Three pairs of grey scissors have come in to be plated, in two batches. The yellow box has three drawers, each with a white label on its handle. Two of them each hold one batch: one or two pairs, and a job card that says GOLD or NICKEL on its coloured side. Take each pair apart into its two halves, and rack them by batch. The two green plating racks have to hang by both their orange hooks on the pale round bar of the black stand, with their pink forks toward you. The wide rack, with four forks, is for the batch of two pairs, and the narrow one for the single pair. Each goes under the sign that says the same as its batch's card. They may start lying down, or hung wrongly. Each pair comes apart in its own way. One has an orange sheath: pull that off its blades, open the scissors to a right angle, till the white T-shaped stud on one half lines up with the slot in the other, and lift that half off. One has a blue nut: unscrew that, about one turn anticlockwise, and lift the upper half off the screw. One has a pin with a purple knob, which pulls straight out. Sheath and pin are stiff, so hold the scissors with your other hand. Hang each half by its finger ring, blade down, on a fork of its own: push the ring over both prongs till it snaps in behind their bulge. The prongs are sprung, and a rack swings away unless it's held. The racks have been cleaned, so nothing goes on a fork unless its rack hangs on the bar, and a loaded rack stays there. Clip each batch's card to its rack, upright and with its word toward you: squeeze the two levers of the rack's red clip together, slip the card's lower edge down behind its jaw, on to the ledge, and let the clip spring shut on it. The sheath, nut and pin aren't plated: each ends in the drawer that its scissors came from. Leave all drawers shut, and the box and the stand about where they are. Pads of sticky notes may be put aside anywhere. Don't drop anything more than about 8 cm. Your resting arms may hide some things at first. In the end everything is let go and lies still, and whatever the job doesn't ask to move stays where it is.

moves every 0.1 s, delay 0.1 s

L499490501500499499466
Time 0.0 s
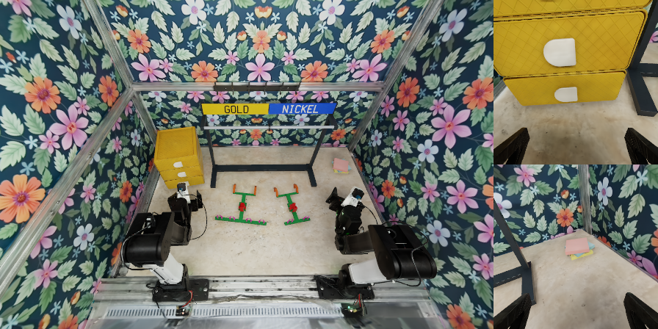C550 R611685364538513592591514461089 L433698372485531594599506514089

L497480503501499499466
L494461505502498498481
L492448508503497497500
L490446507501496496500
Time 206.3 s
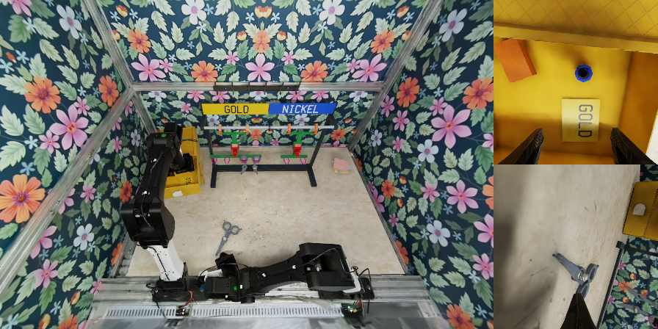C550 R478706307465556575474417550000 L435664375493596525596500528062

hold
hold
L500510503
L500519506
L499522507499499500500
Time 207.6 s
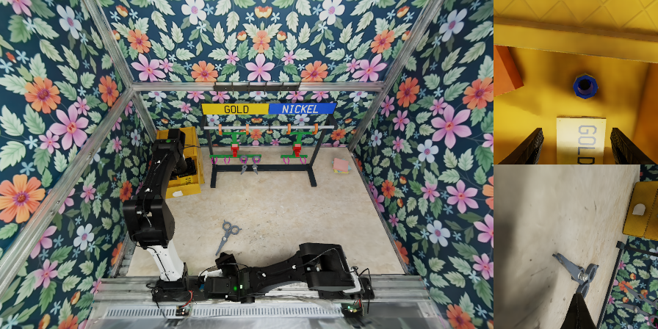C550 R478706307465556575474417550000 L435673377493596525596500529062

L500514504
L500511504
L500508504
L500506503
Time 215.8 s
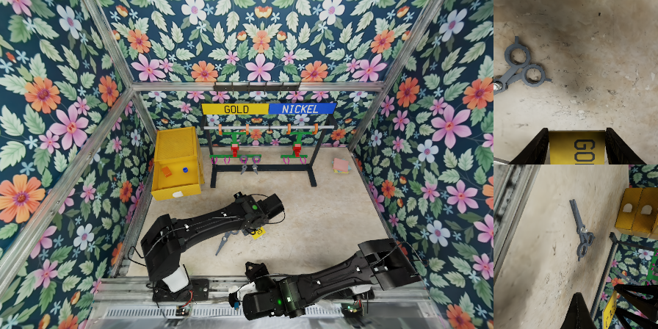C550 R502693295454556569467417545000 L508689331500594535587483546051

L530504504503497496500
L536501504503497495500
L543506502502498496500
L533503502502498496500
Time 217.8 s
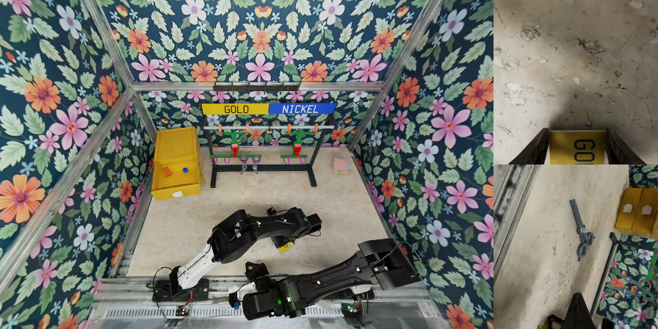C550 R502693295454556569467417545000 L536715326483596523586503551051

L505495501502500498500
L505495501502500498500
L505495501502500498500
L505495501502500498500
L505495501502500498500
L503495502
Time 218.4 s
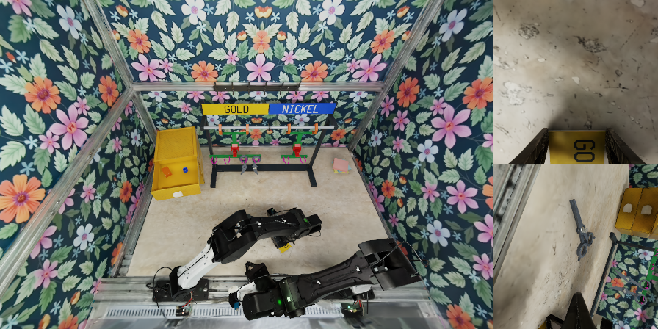C550 R502693295454556569467417545000 L536716326483596523586503551051

L502495502
L501495503
L501495503
L501495503
L501495503
L501495502
L501495502
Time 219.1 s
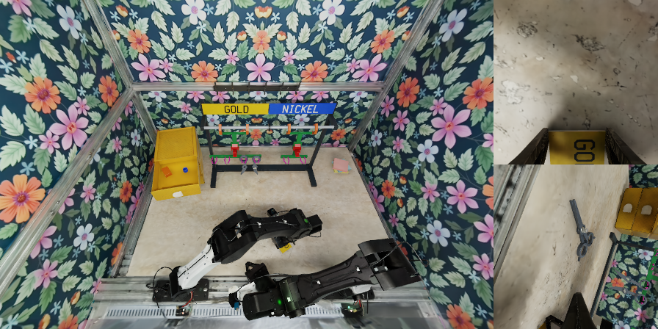C550 R502693295454556569467417545000 L537716326484596524586502551051

L501496501
L501496501
L501497501
L500497500
L500498500
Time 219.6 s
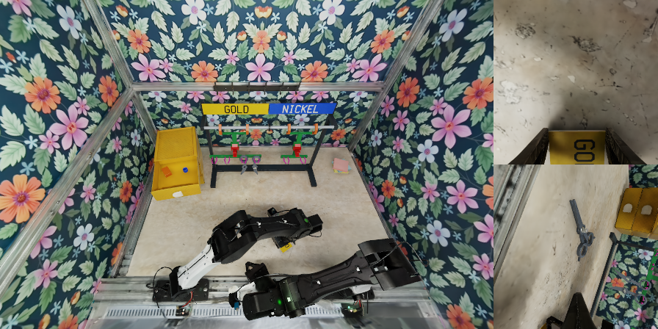C550 R502693295454556569467417545000 L537715327484596524586501551051

L499498500
L499498500
L499498500
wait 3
L499498499500500500514
L499499499500500500512
L500499500500500500508
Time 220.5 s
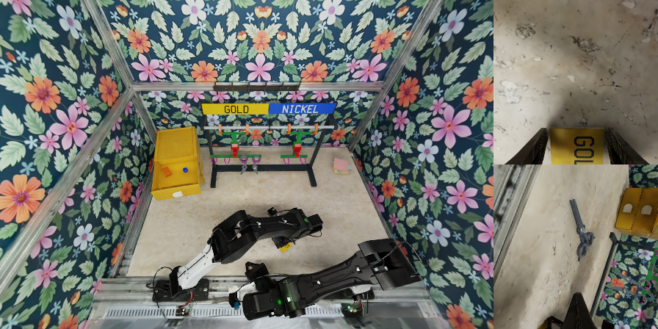C550 R502693295454556569467417545000 L537715327484596524586501551059

hold
hold
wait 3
L499487500
L499473500
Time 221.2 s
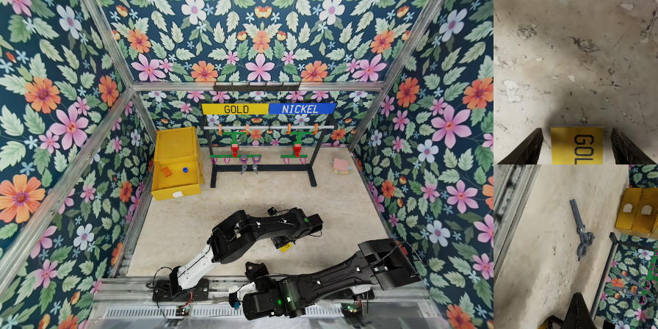C550 R502693295454556569467417545000 L537714326484596524586501551063

L483460503503502501500
L466451505505503501500
L454456505507504503500
L452466508507505505500
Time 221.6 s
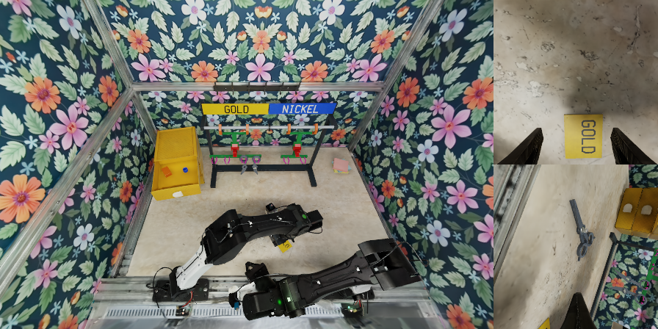C550 R502693295454556569467417545000 L533702326486595528587498550063

L455479510507505506500
L468493508504504506500
L469493508504504505500
L468490508505505504500
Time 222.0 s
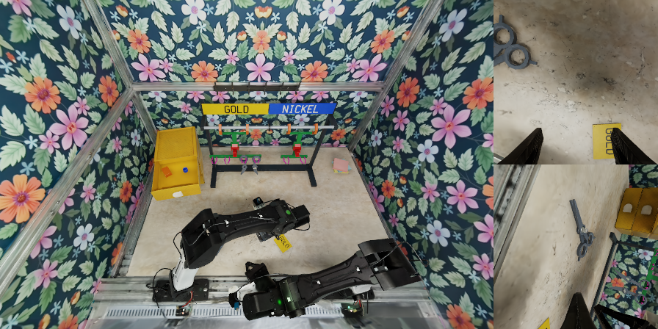C550 R502693295454556569467417545000 L520693328484593534588498547063

L461486509507505504500
L473488509506504502500
L474489511507505502500
L470492511507505503500
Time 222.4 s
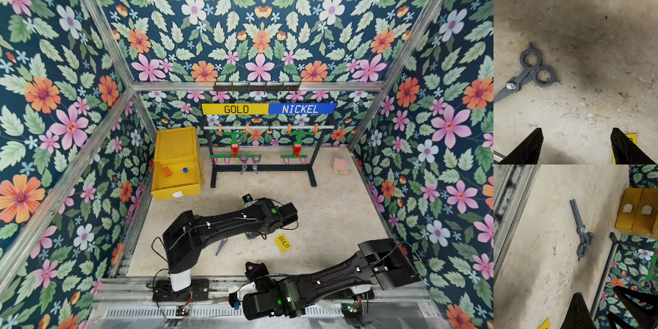C550 R502693295454556569467417545000 L509688329482591539590498544063

L461492511507506504500
L473491510506505502500
L474490511507505502460
L472493511507506503460
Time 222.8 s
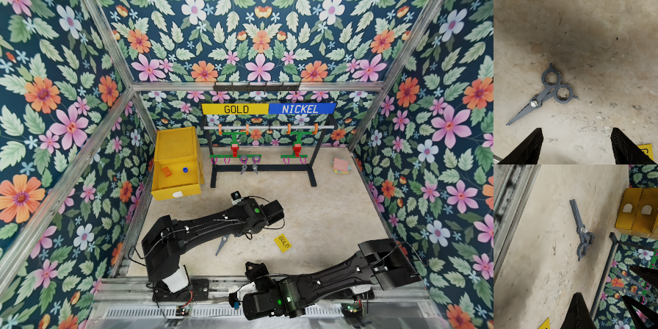C550 R502693295454556569467417545000 L498684331482588544591498541054

L462494511507505504471
L473494510506505503492
L474493511507505503500
L472495512507506504500
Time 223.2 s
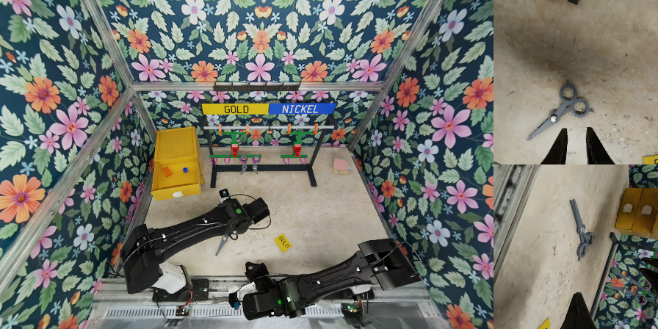C550 R502693295454556569467417545000 L487681332482585550592497539016

L462495512508506505500
L473494511507505503500
L475493511507506503500
L473494512507507504500
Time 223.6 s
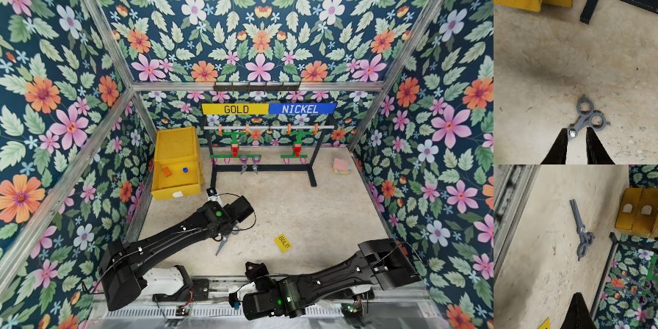C550 R502693295454556569467417545000 L475678334482581555593497536016

L464494513508506505500
L475494511507506504500
L477493513507507504500
L474494514506508505500
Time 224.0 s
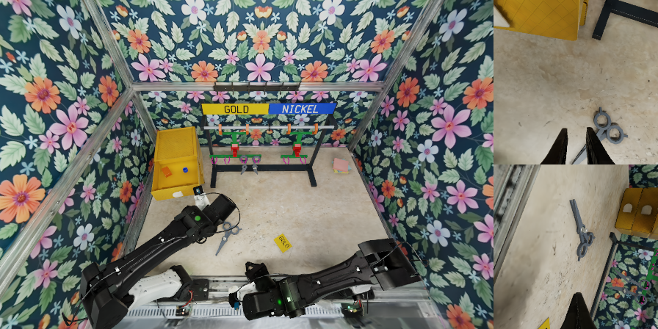C550 R502693295454556569467417545000 L463675335481577560594498533016

L465493514507507505500
L479494512506508503500
L484493513506510502500
L485494514505510502500
